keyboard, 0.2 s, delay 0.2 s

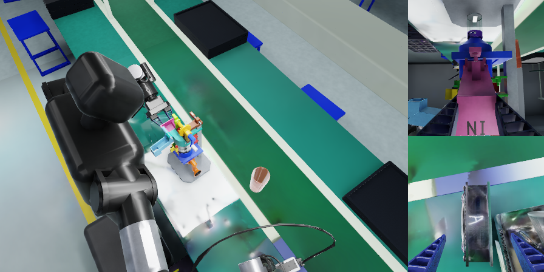R 262 1085 93, 46 86 20, 39 1 -92, 83. L -162 1020 700, 53 50 -68, 79 -1 61, 43. Camera 1228, 0 84 53, 100 0 0

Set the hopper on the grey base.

L> d1 s1 x15
